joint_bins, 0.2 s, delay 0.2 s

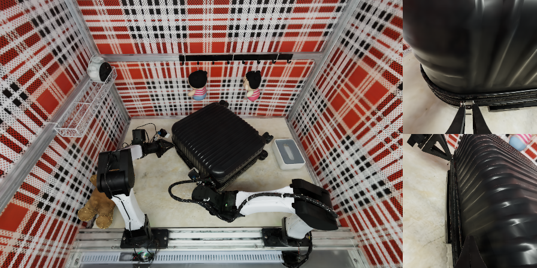R joints 77 96 52 2 54 3, 226 50 159, 89 24 -40, 42 -78 47, 0. L joints 8 109 61 -4 57 46, 435 226 109, 45 -78 -44, -86 -51 2, 8. Camera -121 55 878, 64 0 -77, -1 -100 -1

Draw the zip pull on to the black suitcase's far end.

126 116 106 155 121 112 0 126 113 107 144 119 114 0
